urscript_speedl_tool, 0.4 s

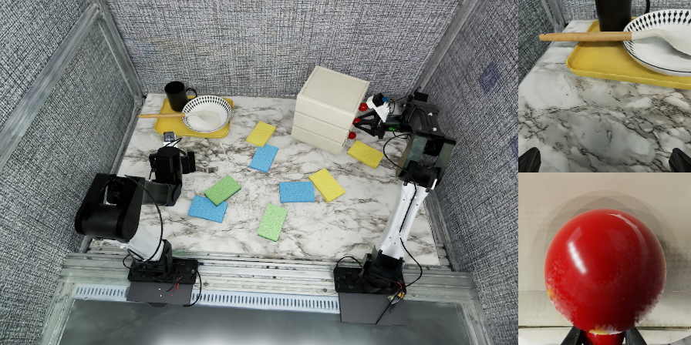R 364 780 714, -81 41 43, 47 0 88, 31. L -299 807 592, -23 42 88, 97 13 19, 93. Camera 900, 0 84 54, 100 0 0

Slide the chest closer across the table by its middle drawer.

speedl(in_tool([0.001, -0.010, 0.003, -0.06, 0.00, 0.03]), a=5) # right
rq_move(255) # right
speedl(in_tool([0.000, 0.000, 0.000, 0.00, 0.00, 0.00]), a=5) # left
rq_move(0) # left
